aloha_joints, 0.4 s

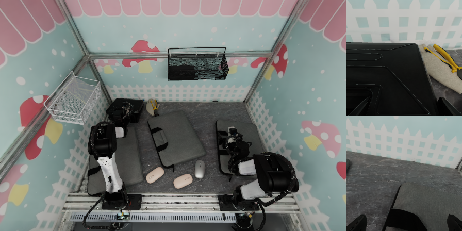R joints -2 88 11 67 -4 -8, 362 -298 119, 98 6 -17, 9 -99 14, 92. L joints 8 119 61 40 17 4, 553 338 95, 94 -14 -31, -14 -99 4, 72. Camera -124 34 883, 63 1 -77, 1 -100 0
[0.139, 2.084, 1.062, 0.695, 0.298, 0.061, 0.79, -0.034, 1.529, 0.192, 1.167, -0.076, -0.131, 1.00]

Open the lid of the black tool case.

[0.086, 2.223, 1.649, 0.340, 0.234, 0.051, 0.75, -0.034, 1.529, 0.192, 1.167, -0.076, -0.131, 1.00]
